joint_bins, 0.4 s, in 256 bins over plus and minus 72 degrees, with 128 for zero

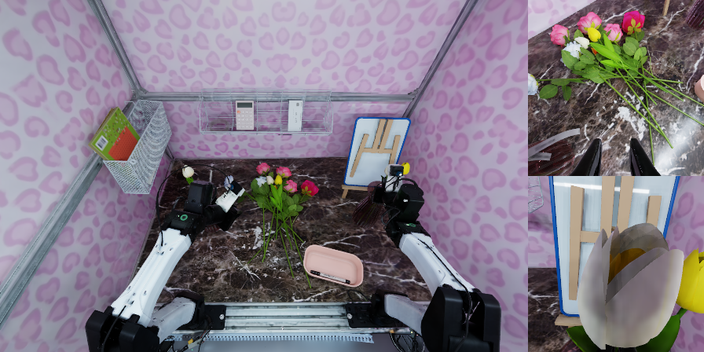R joints -10 67 38 16 2 -8, 387 -371 253, 96 -20 -22, -17 -98 15, 2. L joints -14 64 57 -40 22 22, 286 165 225, 51 -52 -68, -71 -71 1, 27. Camera -103 68 885, 63 0 -77, -1 -100 -1

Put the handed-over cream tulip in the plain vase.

128 128 128 128 128 128 0 128 128 128 128 128 128 75
